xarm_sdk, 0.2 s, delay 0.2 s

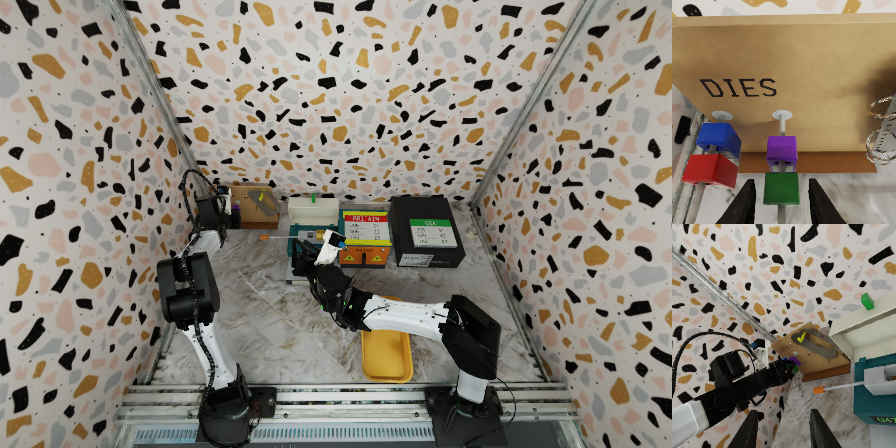R 333 139 286, 89 46 2, 34 -61 -72, 36. L 569 414 140, 84 0 -54, 0 -100 0, 36. Camera -100 59 905, 63 -2 -78, -1 -100 2
right.set_servo_cartesian([333.0, 138.6, 285.9, -88.2, -44.2, -63.9])
right.set_gripper_position(321)
left.set_servo_cartesian([569.1, 413.9, 139.7, -179.6, -57.4, -0.5])
left.set_gripper_position(327)

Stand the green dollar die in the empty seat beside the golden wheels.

right.set_servo_cartesian([333.0, 138.6, 286.2, -88.2, -44.2, -63.9])
left.set_servo_cartesian([569.9, 413.9, 138.0, -180.0, -57.1, -0.1])
left.set_gripper_position(339)
